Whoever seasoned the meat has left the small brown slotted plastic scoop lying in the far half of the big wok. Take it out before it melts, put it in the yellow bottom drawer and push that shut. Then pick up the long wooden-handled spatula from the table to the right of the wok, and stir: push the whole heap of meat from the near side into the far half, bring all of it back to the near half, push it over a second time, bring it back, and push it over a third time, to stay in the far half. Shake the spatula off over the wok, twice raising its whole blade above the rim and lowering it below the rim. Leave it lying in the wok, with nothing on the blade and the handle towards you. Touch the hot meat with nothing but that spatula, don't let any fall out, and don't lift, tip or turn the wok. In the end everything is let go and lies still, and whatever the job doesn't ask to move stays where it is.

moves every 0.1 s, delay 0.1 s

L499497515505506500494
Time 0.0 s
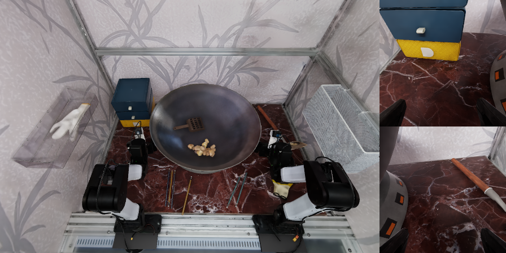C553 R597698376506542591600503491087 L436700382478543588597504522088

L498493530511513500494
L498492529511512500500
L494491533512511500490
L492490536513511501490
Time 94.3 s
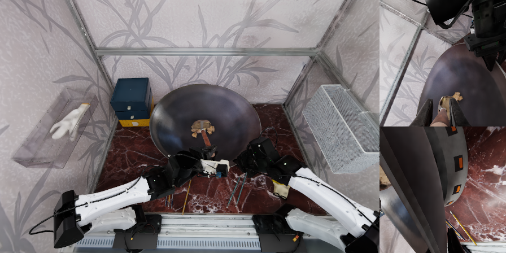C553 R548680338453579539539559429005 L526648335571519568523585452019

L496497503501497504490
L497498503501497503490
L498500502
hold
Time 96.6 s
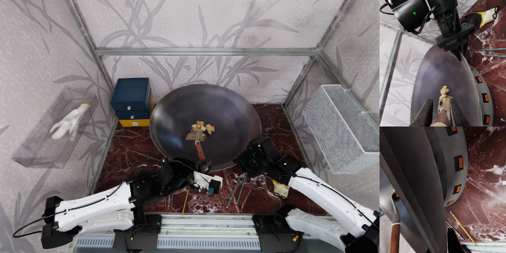C553 R548680338453579539539559429005 L519654320573538556500583444019

L495527503502500503490
L496525509504500501490
L498523512506501501490
L498521519507501501490
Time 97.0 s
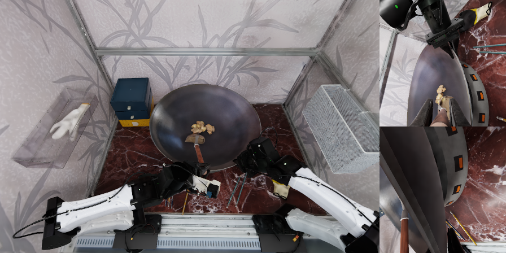C553 R548680338453579539539559429005 L518660321573537557499584446019

L498519522507502502490
L498518524507502502490
L499518524506503503490
L500516523504502504490
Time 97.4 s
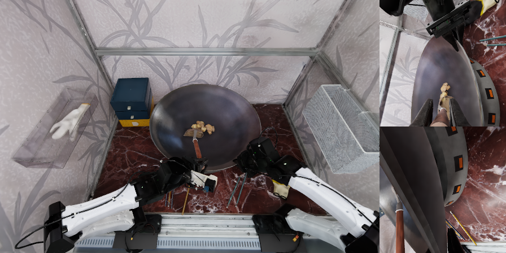C553 R548680338453579539539559429005 L517663328573535558498587450019

L500512523503501504490
L501505520503499504490
R498499499 L501500519503498503490
R497499498498500503496 L503488514503497502490
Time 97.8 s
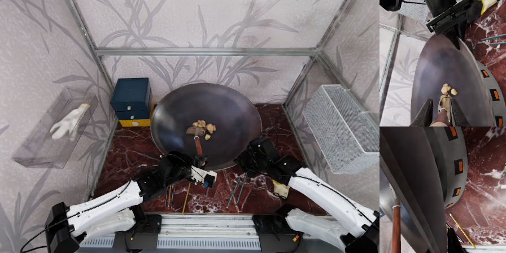C553 R549680338455579541541559430005 L518663331575535556497586450019

R497499498498500503496 L505478511503497499490
R497499498498499503496 L506464506504497498490
R497499498499499503496 L507452500504497496490
R497499498 L505460500504497497490
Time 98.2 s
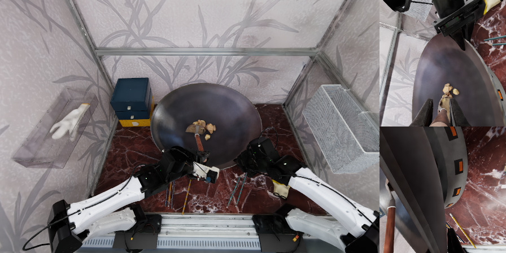C553 R549680338454579540540559430005 L519657332574536557497586449019

R498500499 L504475500504498497490
L500499503
L498514504499498504490
R501501501 L499514503498498504490
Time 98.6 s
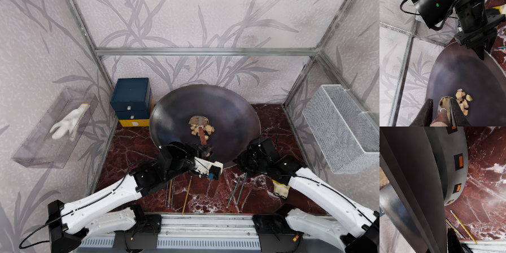C553 R548680337452579538539559429005 L521645332576529559502589454019

R501501501 L499514502498499504490
R502501502 L499513502498499504490
R502501501 L499511501499499503490
R501501501 L499508501
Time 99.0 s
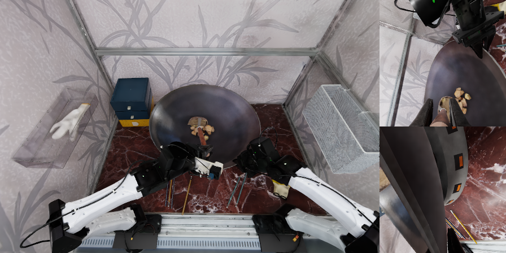C553 R548680337451579538539559429005 L521647333575531559501588453019

R501501501 L499506501
R502501501 L500503500
R502501501
R502500501
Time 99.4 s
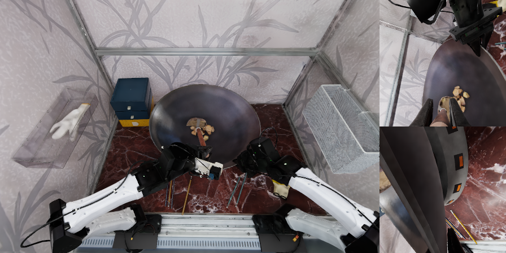C553 R548680337451578539539559429005 L521648333574532559500588452019

R501500501
R501500501
R501500502 L506493490496498495490
L511486480492496490490
L515480473489494485490
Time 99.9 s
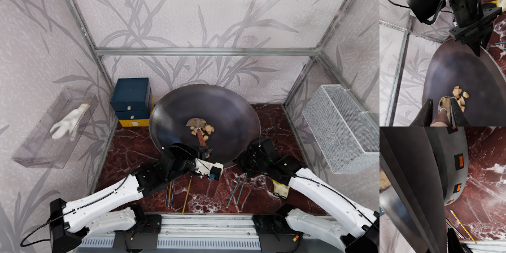C553 R548680337451578539539559429005 L522649331574532559501588452019

L514474474487491482490
L508481482488489484490
L504489488489489486490
L499501494492490489490
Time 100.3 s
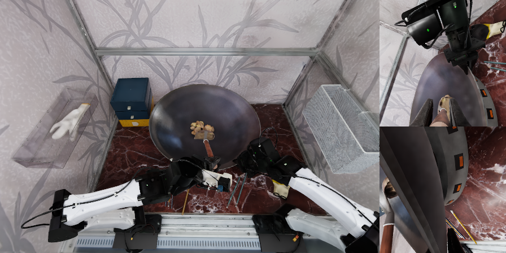C553 R548680337451578539539559429005 L528647319576531558511581442019

L498511496495492490490
L498516498497494494490
L498512498498496496490
L498504502500497495490
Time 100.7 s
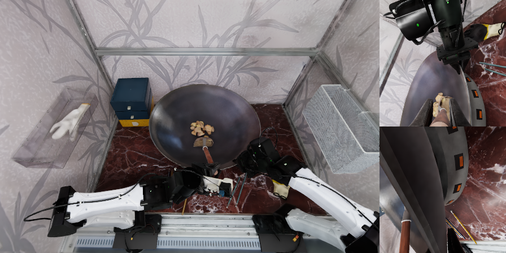C553 R548680337451578539539559429005 L528653317574531560515579441019

L499508504501499496490
L499510508502500497490
L499511512502501497490
L499512518502501498490
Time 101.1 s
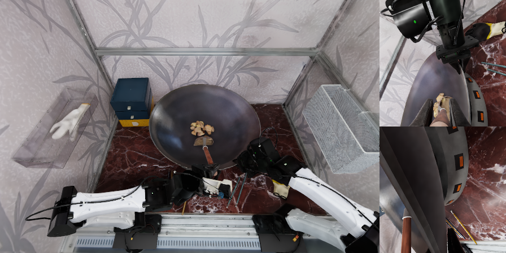C553 R548680337451578539539559429005 L528656319574527562518581444019

L499513521503502498490
L500512523504502499490
L501511523504502500490
L501510522504503501490
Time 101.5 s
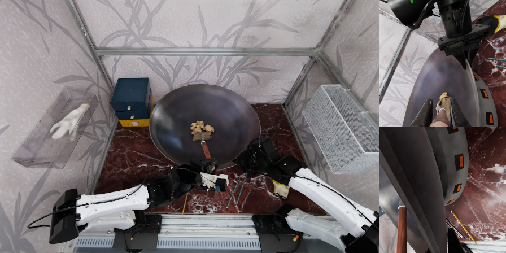C553 R548680338451578539539559429005 L527660326573524564518583448019

L500510521504503502490
L498506526503502504490
L496504532502501507490
R498499497498501502496 L494501534501499507490
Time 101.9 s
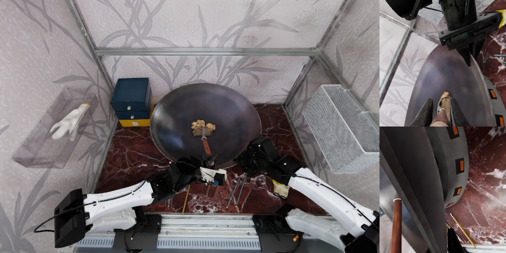C553 R549680338454579540541560431005 L527662333575523562516585449019

R498499497498501502496 L494497533500497506490
R497499496497501503496 L494495526501497505490
R497499496497501503496 L494492521501496505490
R497499496497501503496 L495482514502496501490
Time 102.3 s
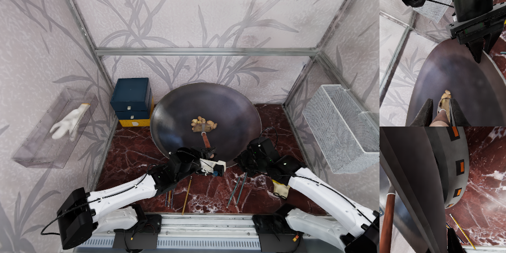C553 R549680339454579541541560431005 L527660339575525561514584448019

R497499496497501503496 L497470508503496498490
R498499497 L497456502503496495490
R499499497 L497440497504496492490
R500500498 L496444498504495492490
